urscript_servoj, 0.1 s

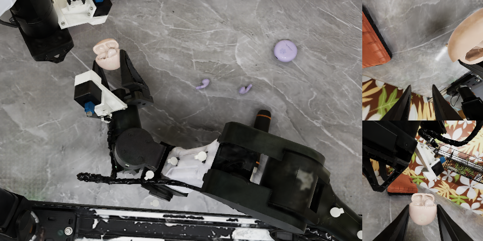R joints 71 132 65 78 54 -32, 286 144 155, 95 29 10, 23 -90 37, 49. L joints -14 99 89 -81 -3 45, 304 247 162, 0 8 -100, -85 -52 -4, 41. Camera -6 5 803, 29 2 -96, 6 -100 0
servoj([1.2438, 2.3004, 1.1346, 1.3614, 0.9471, -0.5581]) # right
rq_move(124) # right
servoj([-0.2409, 1.7222, 1.5540, -1.4178, -0.0594, 0.7884]) # left
rq_move(146) # left

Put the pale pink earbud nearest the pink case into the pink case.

servoj([1.2281, 2.1428, 0.9022, 1.4039, 0.9228, -0.3690]) # right
rq_move(239) # right
servoj([-0.3109, 1.7094, 1.4546, -1.3193, 0.0091, 0.4916]) # left
rq_move(143) # left
